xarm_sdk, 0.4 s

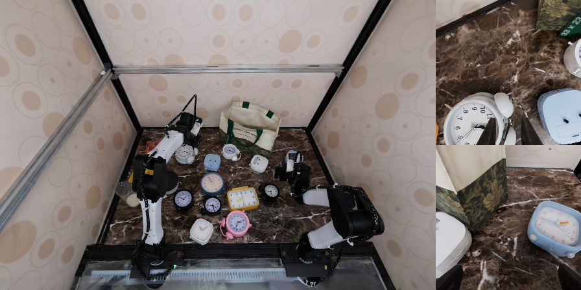R 388 -301 81, 88 -4 -47, -2 -100 5, 94. L 518 173 139, 51 -21 -83, -44 -89 -5, 24. Camera -123 68 882, 64 -2 -77, -1 -100 1
right.set_servo_cartesian([388.0, -301.0, 81.0, 174.1, -61.9, 3.8])
right.set_gripper_position(850)
left.set_servo_cartesian([517.7, 172.9, 138.5, -176.7, -33.4, -28.2])
left.set_gripper_position(220)

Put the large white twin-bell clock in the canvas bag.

left.set_servo_cartesian([480.5, 167.0, 99.4, -190.4, -10.9, -20.2])
left.set_gripper_position(218)
